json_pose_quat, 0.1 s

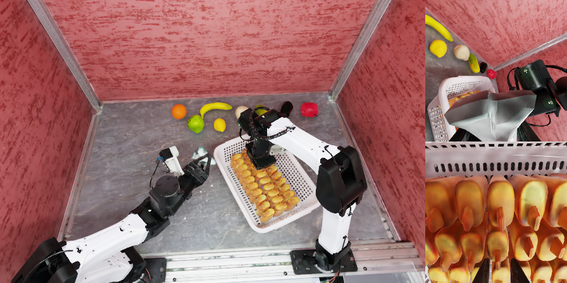R 312 -125 101, -1 -2 -100, -93 -37 2, 18. L 276 63 224, 82 -56 -8, -21 -44 88, 41. Camera -107 44 890, 56 -1 -83, -5 -100 -2
{"right": {"position": [0.312, -0.125, 0.101], "rotation": [0.012, 0.828, -0.561, 0.000], "gripper": 0.018}, "left": {"position": [0.276, 0.063, 0.224], "rotation": [0.502, 0.716, 0.172, 0.453], "gripper": 0.041}}

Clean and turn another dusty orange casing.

{"right": {"position": [0.302, -0.139, 0.130], "rotation": [-0.018, 0.827, -0.561, 0.015], "gripper": 0.019}, "left": {"position": [0.276, 0.062, 0.224], "rotation": [0.503, 0.716, 0.172, 0.453], "gripper": 0.030}}
